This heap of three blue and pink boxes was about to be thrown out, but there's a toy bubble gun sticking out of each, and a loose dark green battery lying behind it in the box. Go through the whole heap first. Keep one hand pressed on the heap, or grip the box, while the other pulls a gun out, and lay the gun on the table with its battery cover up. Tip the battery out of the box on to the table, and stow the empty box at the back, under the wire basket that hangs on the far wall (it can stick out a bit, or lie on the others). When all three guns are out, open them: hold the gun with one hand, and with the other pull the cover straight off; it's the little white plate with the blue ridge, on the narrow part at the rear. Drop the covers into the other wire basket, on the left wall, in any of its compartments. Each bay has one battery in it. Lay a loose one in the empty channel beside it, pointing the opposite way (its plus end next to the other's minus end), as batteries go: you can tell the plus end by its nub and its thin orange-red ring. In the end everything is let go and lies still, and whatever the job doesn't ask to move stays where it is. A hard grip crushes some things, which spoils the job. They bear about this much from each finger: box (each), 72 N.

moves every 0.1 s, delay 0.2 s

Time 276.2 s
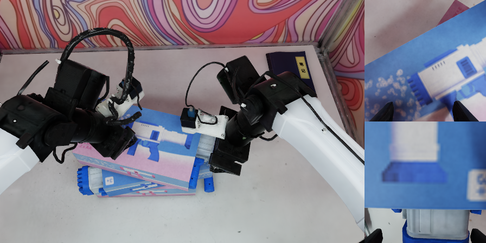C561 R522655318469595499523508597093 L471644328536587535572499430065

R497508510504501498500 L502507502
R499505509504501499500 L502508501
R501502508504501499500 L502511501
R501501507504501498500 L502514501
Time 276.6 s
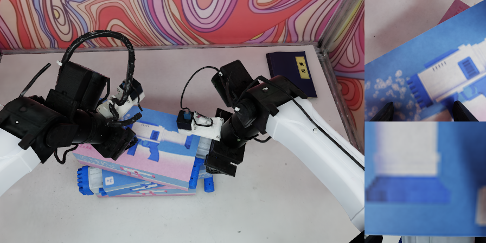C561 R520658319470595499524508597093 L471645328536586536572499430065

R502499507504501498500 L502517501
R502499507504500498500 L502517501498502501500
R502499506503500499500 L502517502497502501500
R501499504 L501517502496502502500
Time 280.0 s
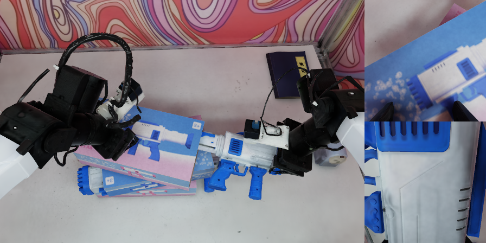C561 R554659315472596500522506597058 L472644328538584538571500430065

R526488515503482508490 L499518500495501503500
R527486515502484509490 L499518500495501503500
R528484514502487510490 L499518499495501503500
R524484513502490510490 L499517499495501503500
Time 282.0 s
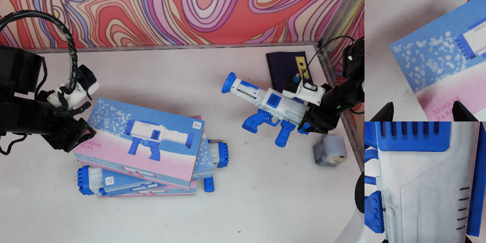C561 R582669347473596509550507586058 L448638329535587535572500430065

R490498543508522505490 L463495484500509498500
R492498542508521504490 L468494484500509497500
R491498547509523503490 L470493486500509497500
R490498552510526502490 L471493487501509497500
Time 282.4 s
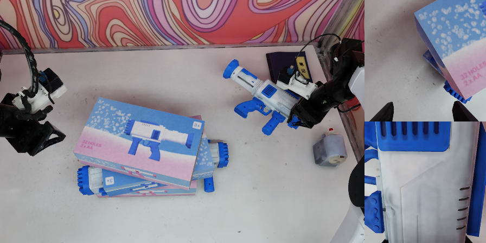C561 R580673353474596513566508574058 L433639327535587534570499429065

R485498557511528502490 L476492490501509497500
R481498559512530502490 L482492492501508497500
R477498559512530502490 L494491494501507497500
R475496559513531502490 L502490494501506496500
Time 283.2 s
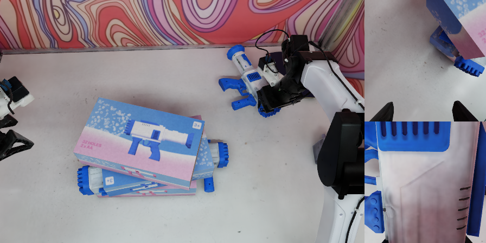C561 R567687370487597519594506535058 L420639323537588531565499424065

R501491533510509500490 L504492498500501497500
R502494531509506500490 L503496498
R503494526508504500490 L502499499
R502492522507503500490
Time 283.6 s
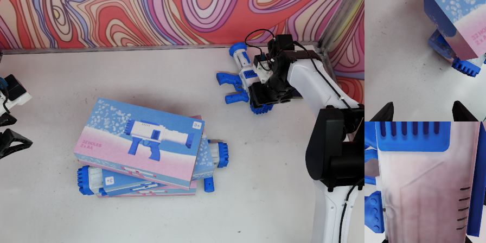C561 R564690374490598520597505524058 L420637323540586531564499423065

R503491519507503500490
R503490517507503500490
R503490517507502500490
R503490517507502500490
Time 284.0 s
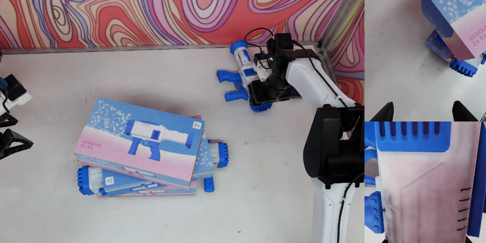C561 R564691376491597521597504523058 L421637323541586530564497423065

R502490516507502500490
R501493514507501501490
R500496513506500501490
R499499512506500501490
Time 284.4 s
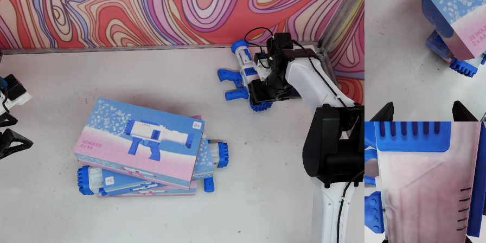C561 R565691377492597521598504521058 L421637323541586530564497423065

R499502510505499501490
R499505508505499501490
R499507507504499501490
R499506505503499501529
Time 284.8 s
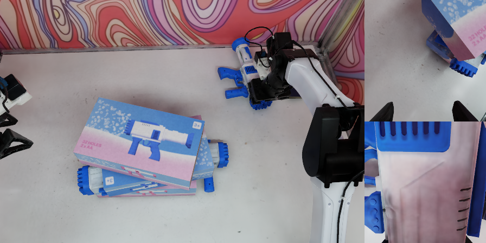C561 R565691379492597524598503520058 L421637323541586530564497423065

R499504504503499501529
R499502504503499500525
R499504497
R499505496
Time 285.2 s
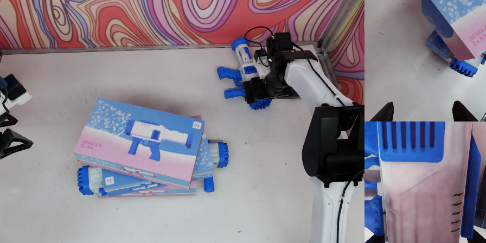C561 R565692381492596527598503520086 L421637323541586530564497423065

R500505496
R500504496
R499502496
R499500496
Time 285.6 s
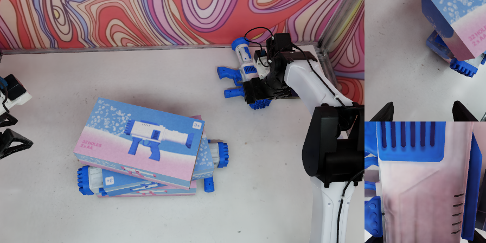C561 R565693381492596528598503521086 L421637323541586530564497423065

R500499496
R500499496
R500498496
R499498496
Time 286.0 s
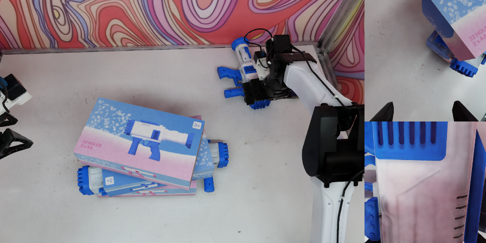C561 R565694381492596528598503521086 L421637323541586531564497423065

R500498496
R500498496
R500500496
R499501496
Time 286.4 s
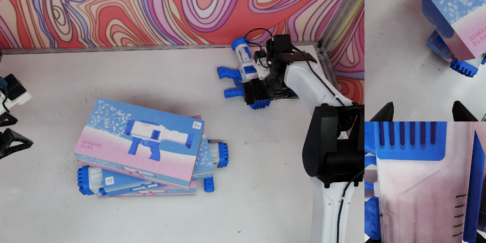C561 R565693381492595529598502521086 L421637323541586531564497423065

R499502497
R500501498
hold
hold
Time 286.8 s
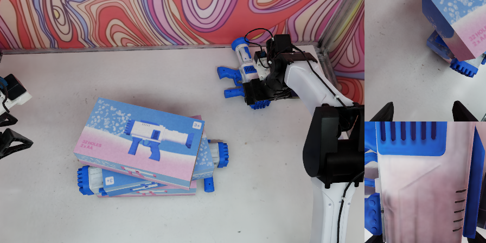C561 R565693380492596528598503521086 L421637323541586531564497423065

hold
hold
R500485498
R501469495
R499450489501498501500
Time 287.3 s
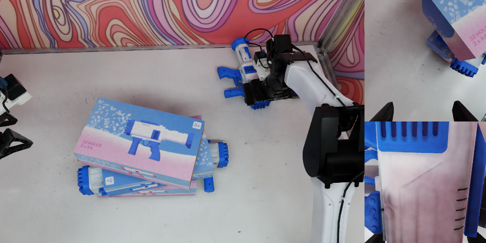C561 R565693380491596527598503521086 L421637323540586531564497423065

R497435486503496501500
R490443477504491501500
R484460468504488501500
R481481461502485501500
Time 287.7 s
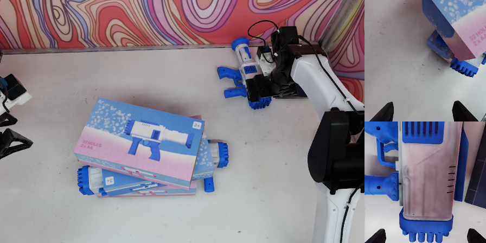C561 R564680376490596527597503523086 L421637323540586531564497423065

R476494461501483501500
R475495467503482501500
R476492471505482502500
R477488472507482502500
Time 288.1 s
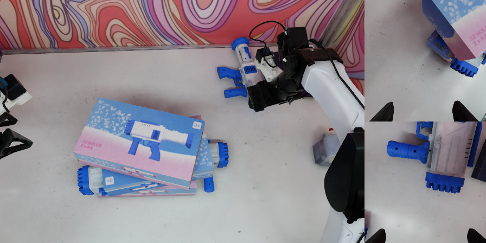C561 R560671362486596526593504536086 L421637323540586531564497423065

R476486472507482503500
R476487471507482503500
R475489470506482503460
R475490469505482503460
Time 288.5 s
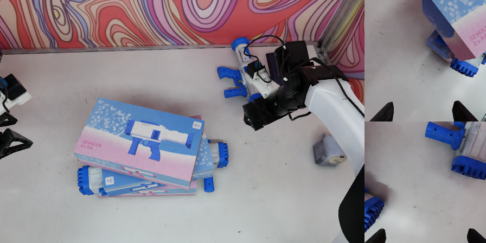C561 R554667349479594527586504552086 L421637323540586531564497423065

R475491469504482503473
R475491468504482503494
R476492466503482503500
R477493465502483503500
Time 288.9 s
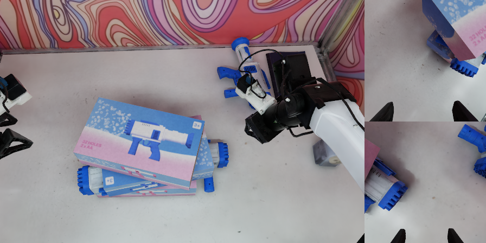C561 R548663339473592527576503564044 L421637323540586531564497423065

R477493463501483503500
R476494461500482503500
R476495460499482503500
R477495460499482503500
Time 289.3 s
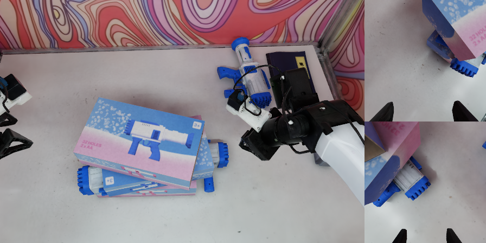C561 R540658326465590526562501578041 L421637323540586531564497423065

R477496460499483503500
R478496460498483503500
R477495459498483504500
R478496460498483503500
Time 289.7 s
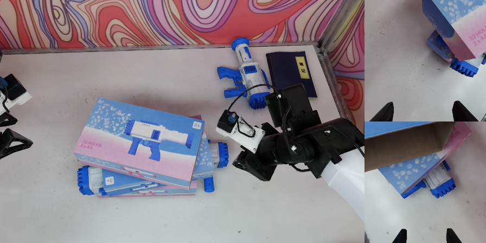C561 R534654313458588522547501588041 L421637323540586531564497423065

R479497462497485503500
R485500475497490502500
R485507483496492501500
R483512488496494501500
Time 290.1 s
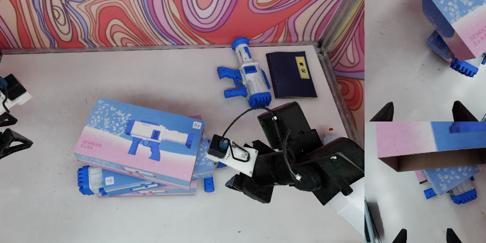C561 R528651302452586516533500595041 L421637323540586531564497423065

R480514489496494500500
R481512492497495501500
R485508498499498502500
R487509503
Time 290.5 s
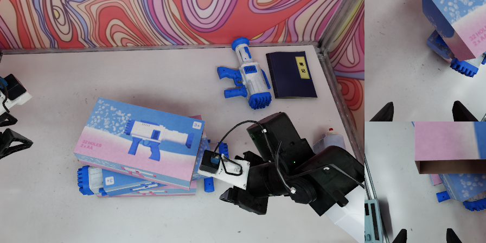C561 R523652295451587510523502597041 L421637323540586531564497423065

R488509505
R487509507
R488510507
R488512508
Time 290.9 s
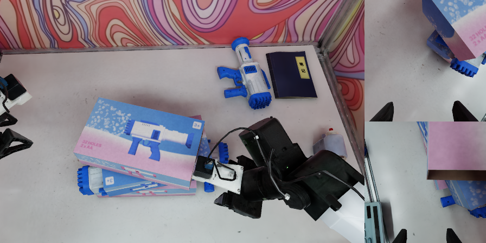C561 R521653294450586509521502598041 L421637323540586531564497423065

R489512508
R491511507
R493510507
R495509507
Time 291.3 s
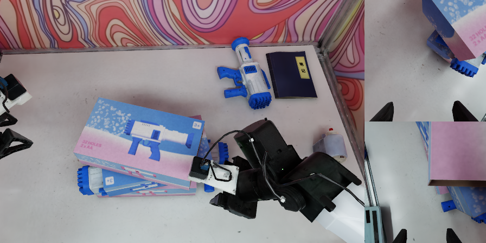C561 R519654294449585509521502598041 L421637323540586531564497423065

R496509506
R496508506
R496508506
R497507505
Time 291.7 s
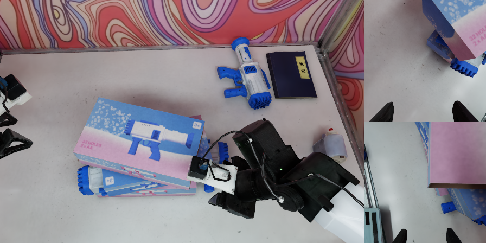C561 R518655295448585509521502598041 L421637323540586531564497423065

R498504503
R499501502
hold
hold
